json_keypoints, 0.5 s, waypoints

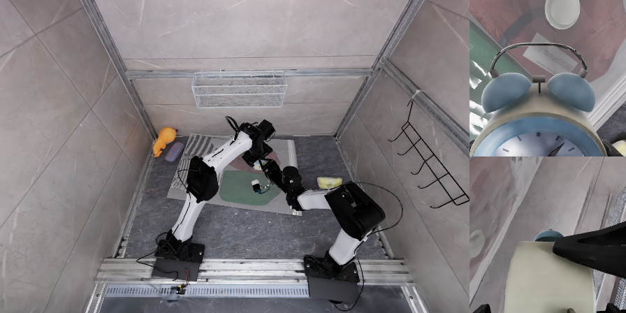R 384 -20 152, 77 62 -17, -8 35 93, 79. L 404 3 163, 25 -17 -95, 63 -72 29, 75. Camera -156 45 884, 62 8 -78, 11 -99 -1
{"right": {"points": [292.5, -94.6, 171.7, 388.2, -37.4, 105.3, 380.6, -3.0, 197.9]}, "left": {"points": [373.9, 22.7, 277.5, 434.0, -31.2, 176.9, 374.3, 36.9, 149.3]}}

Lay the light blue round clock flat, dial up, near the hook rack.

{"right": {"points": [292.0, -94.6, 172.2, 385.5, -29.5, 124.6, 381.7, -10.2, 179.0]}, "left": {"points": [373.9, 22.7, 277.5, 421.2, -16.7, 171.0, 387.0, 22.3, 155.2]}}
